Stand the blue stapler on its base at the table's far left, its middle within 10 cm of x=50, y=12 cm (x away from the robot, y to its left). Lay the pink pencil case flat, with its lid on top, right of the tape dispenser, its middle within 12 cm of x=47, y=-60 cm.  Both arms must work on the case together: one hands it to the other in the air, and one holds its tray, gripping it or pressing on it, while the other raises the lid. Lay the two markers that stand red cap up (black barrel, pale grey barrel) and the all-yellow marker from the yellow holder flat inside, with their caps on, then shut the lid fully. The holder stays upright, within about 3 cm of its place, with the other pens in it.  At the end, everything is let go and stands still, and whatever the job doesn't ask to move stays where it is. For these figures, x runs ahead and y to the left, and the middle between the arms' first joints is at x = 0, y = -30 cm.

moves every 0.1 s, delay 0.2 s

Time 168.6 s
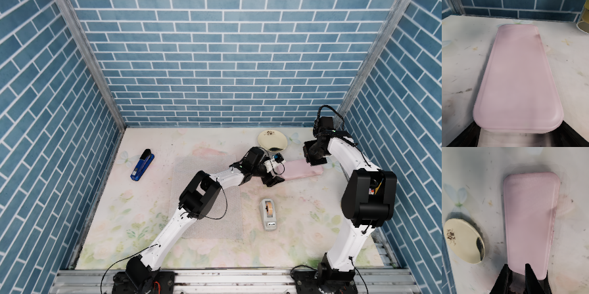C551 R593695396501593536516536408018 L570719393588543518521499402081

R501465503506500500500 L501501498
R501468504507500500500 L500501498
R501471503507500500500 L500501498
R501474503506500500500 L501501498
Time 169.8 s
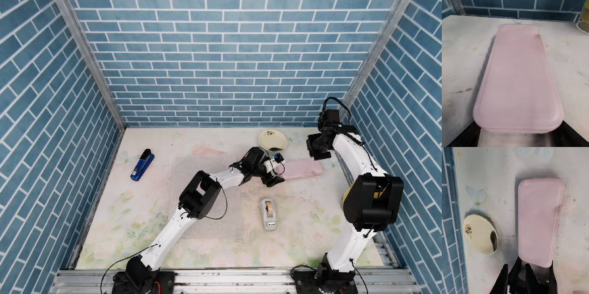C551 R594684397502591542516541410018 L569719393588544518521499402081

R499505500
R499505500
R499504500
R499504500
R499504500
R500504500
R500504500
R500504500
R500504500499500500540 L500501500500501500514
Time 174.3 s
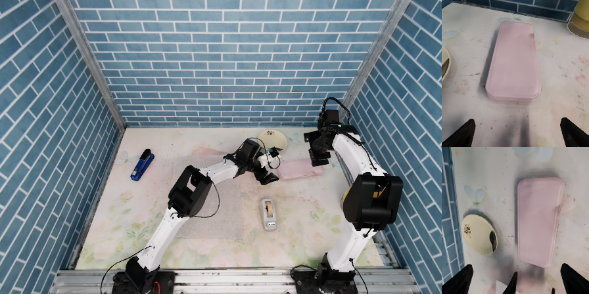C551 R594685397501591541516541410093 L560707390584552515522492403093

L502485500504501497500
L501498499
hold
hold
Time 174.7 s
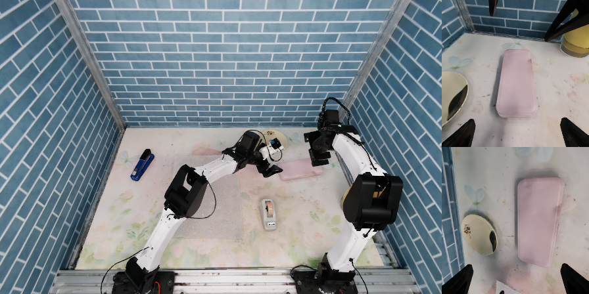C551 R594685397501591541516541410093 L561695391587545518521497402093

hold
hold
hold
hold
hold
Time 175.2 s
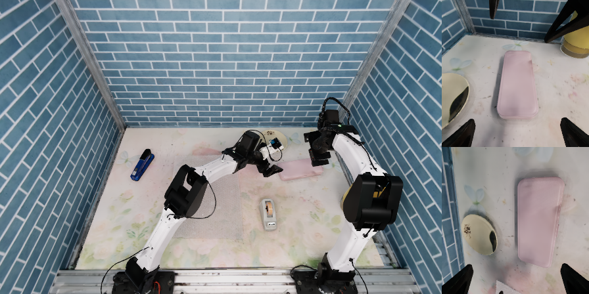C551 R594685397501591541516541410093 L561694392588544518521498402093

hold
L500498499
L500498500
L500498499
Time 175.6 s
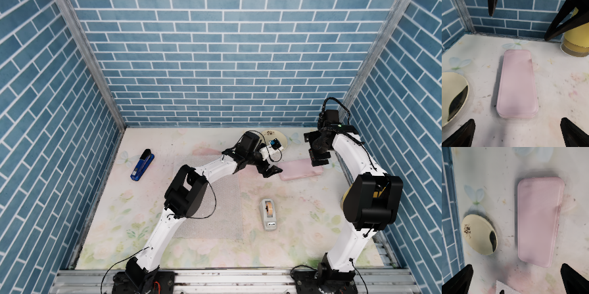C551 R594685397501591541516541410093 L561695391588545518521499402093

L500498500
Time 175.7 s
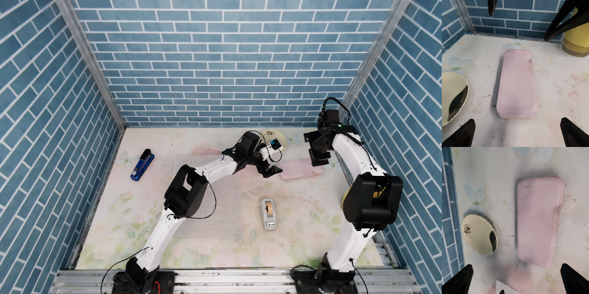C551 R594685397501591541516541410093 L561695391588545518521499402093

done
